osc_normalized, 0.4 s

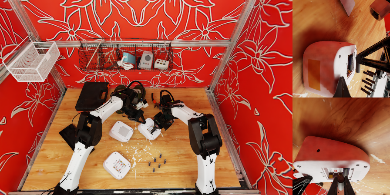R 377 -105 56, 2 45 -89, -67 -66 -35, 9. L 407 -34 66, -21 -67 -71, -50 -55 67, 0. Camera -110 -45 873, 67 0 -75, 0 -100 0

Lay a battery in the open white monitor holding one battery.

[0.002, 0.002, 0.001, 0.000, 0.000, 0.000, 1.00, 0.000, 0.000, -0.001, 0.000, 0.000, 0.000, 1.00]
